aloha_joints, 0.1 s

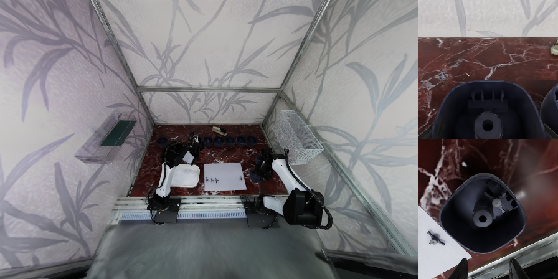R joints -3 69 46 -67 2 27, 177 -316 99, 2 -3 -100, -50 -87 2, 37. L joints -26 128 53 54 -29 -9, 494 147 42, 95 6 -31, 6 -100 -1, 84. Camera -140 32 867, 63 0 -78, 3 -100 2
[-0.453, 2.236, 0.928, 0.949, -0.506, -0.157, 0.90, -0.052, 1.204, 0.809, -1.164, 0.038, 0.480, 0.39]

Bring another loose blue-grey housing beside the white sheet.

[-0.452, 2.236, 0.925, 0.956, -0.496, -0.153, 0.83, -0.062, 1.182, 0.802, -1.128, 0.047, 0.560, 0.40]
